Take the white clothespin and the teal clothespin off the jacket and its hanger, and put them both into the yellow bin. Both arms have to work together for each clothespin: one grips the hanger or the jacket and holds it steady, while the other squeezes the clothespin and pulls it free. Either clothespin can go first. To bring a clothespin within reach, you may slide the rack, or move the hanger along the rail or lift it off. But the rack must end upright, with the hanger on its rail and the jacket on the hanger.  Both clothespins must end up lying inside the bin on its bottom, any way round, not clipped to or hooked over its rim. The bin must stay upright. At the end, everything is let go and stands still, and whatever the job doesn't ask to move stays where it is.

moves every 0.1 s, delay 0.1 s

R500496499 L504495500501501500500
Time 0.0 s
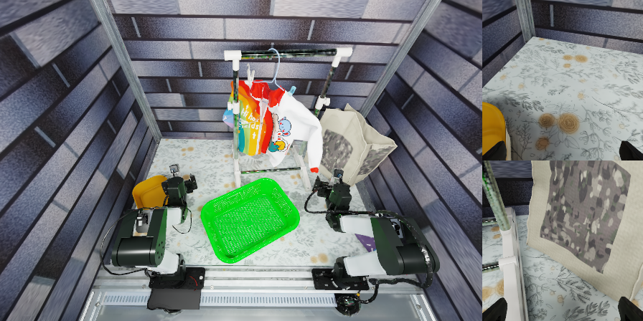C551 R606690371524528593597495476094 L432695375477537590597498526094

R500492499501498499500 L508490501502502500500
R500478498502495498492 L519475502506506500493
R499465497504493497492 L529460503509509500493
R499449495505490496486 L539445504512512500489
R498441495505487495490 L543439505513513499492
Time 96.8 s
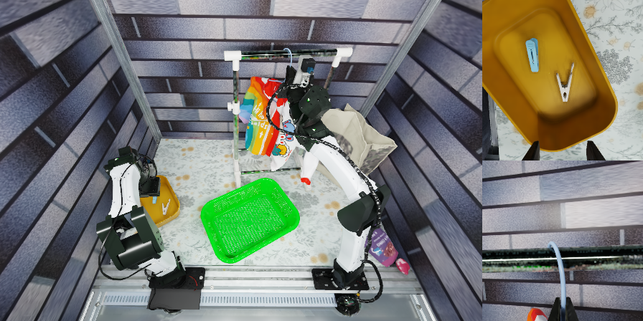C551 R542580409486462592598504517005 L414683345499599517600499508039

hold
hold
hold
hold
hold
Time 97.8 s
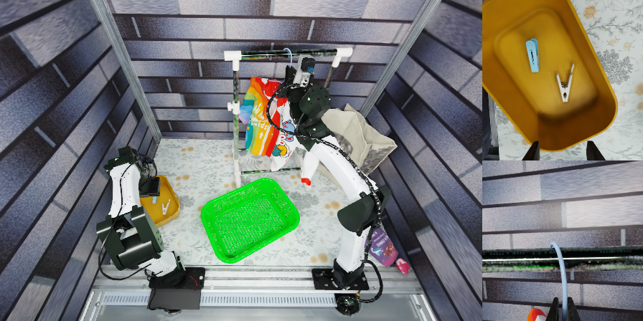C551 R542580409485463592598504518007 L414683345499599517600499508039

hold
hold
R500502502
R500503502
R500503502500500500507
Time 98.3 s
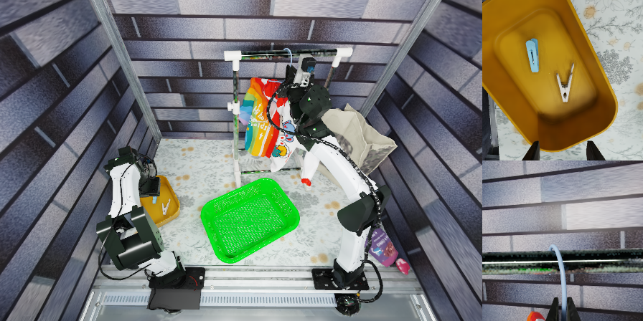C551 R542579409485462591598504518007 L414683345499599517600499508039

R499503502500500500507
R499504502
R499505502
R499505502
R498506502
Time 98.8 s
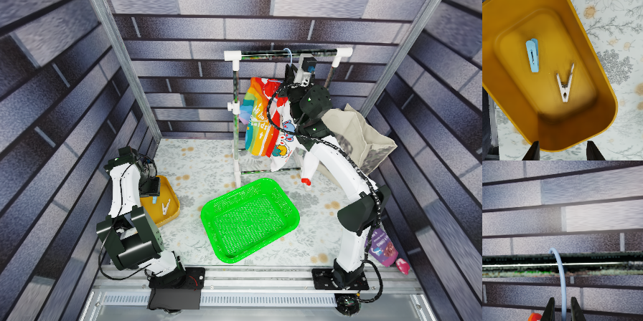C551 R542578409485461591598504518013 L414683345499599517600499508039

R498506503
R499506503
R499506503
R499506502
R498506502
R499506503
R499506503
R499506503
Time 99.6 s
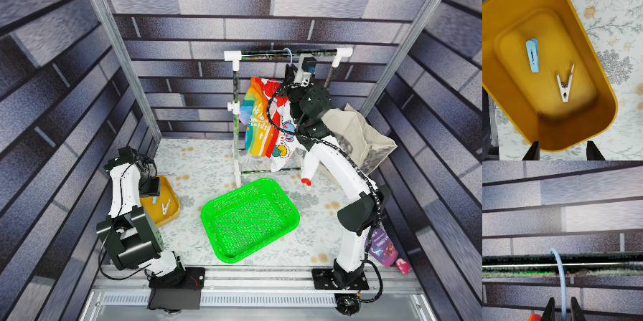C551 R542578409485461591598504518013 L414683345499599517600499508039

R498506502
R499506503
R499506503
R499506503
R498506502
R498506502
R499506502
R499506503
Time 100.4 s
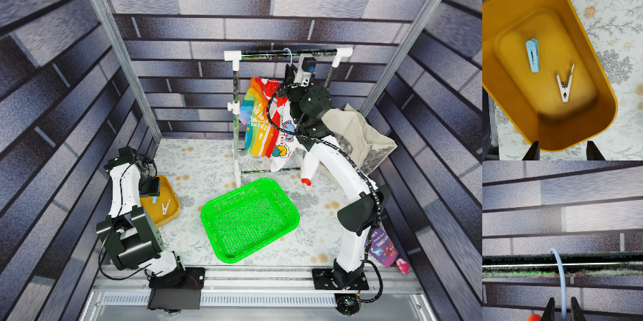C551 R542579409485461591598504518013 L414683345499599517600499508039

R499506503
R499506502
R499505502
R499505502
R499505502
R499505502
R499505502
R499505502
R499505502
R499505502
R499505502
R499505502
R500503501
hold
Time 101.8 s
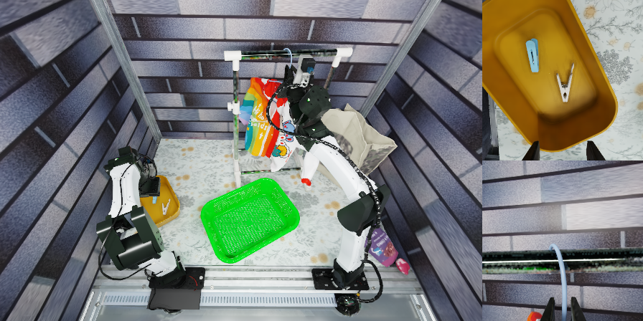C551 R542580409485461591598504518013 L414683345499599517600499508039

hold
hold
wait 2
R500500500500500500515
R500499500500500500515
R500500500500500500508
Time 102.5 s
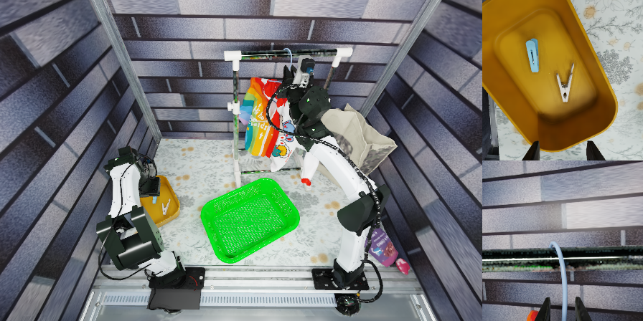C551 R542580409485462591598504518024 L414683345499599517600499508039

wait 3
R501498498
R502496496
R505490490501500501500
R508484483502500501500
R513482474502500501508
R518477465503500502508
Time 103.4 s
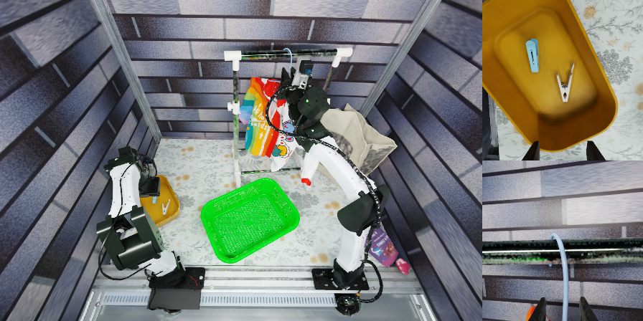C551 R542583410485464592598503518030 L414683345499599517600499508039

R519471463504500503505
R519470464505500503505
R516477470504500502505
R513486475
R511487479
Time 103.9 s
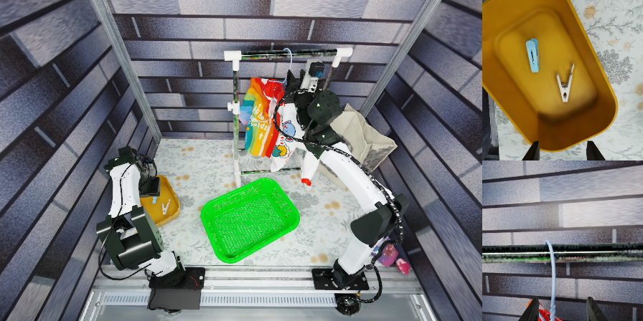C551 R547580400485465592598503518040 L414683345499599517600499508039

R510485479503500502500
R510481480504500502500
R511479479504500502500
R511480478504500502500
R511482478503500502500
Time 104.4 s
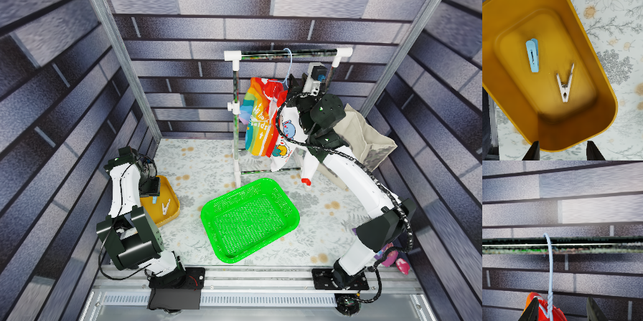C551 R548581398484466593598502518040 L414683345499599517600499508039

R509483481503500502500
R508483485503500502500
R507485487503500502500
R506486489503500502500
R506486488503500502500
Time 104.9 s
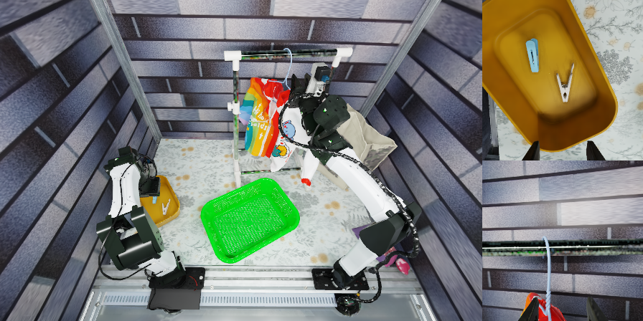C551 R549581396484466593598503518040 L414683345499599517600499508039

R506485488503500502500
R507485488503500502500
R507485488503500502500
R506485488503500502500
R506485488503500502500
R506485488503500502500
R507485488503500502500
R506485488503500502500
R506485488503500502500
R506485488503500502500
R507485488503500502500
R507485488503500502500
R506486489503500502500
R504488491
R504490492
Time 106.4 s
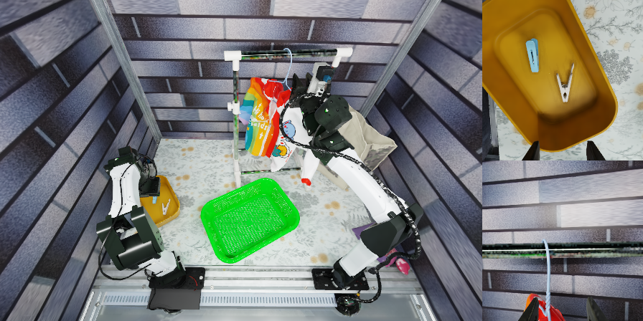C551 R549579395485465592598503518040 L414683345499599517600499508039

R504490492
R504490492
R504490492
R504490492
R504491493
R503493495
R502496498
R501498499
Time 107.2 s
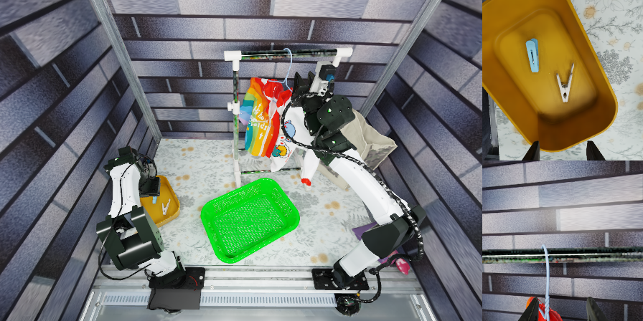C551 R550577394485463592598503518040 L414683345499599517600499508039

R501498499
R500498498
R500498498
R501498498
R502498499
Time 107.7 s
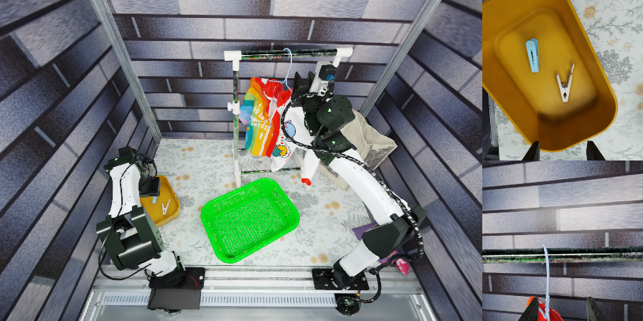C551 R550577394485464592598503518040 L414683345499599517600499508039

R501497499
R501497498
R501497498
R501497498
R501497498
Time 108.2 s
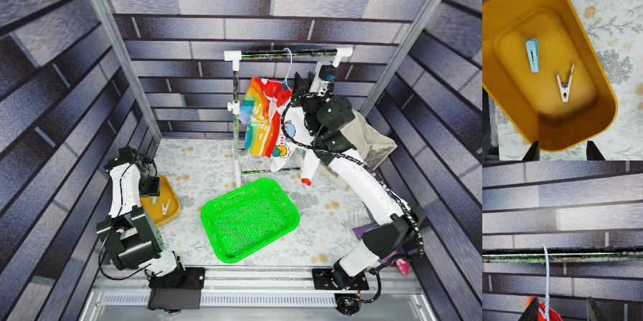C551 R550578394485464592598503518040 L414683345499599517600499508039

R501497498
R501497498
R501497498
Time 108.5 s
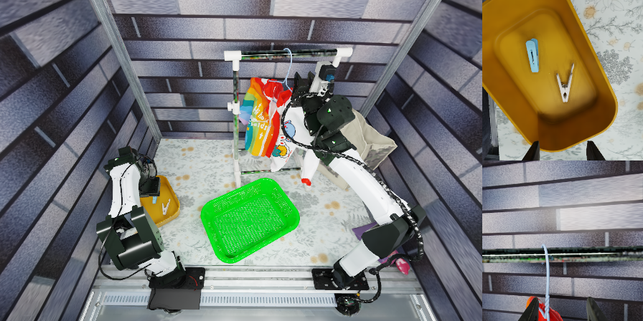C551 R550578394485464592598503518040 L414683345499599517600499508039

R501497498
R501497498
done
